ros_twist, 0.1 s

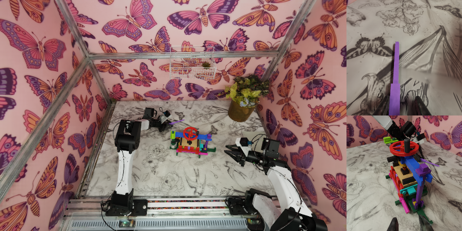R 224 -206 182, 48 83 -28, 87 -50 1, 23. L 506 91 15, 27 -83 -49, -94 -33 3, 33. Camera -120 61 885, 63 1 -78, -1 -100 -2

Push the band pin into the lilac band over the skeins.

right_twist: {linear: {x: 0.000, y: 0.000, z: 0.000}, angular: {x: 0.00, y: 0.00, z: 0.00}}
right_gripper: {position: 0.023}
left_twist: {linear: {x: -0.004, y: 0.001, z: 0.003}, angular: {x: 0.00, y: 0.00, z: 0.00}}
left_gripper: {position: 0.034}
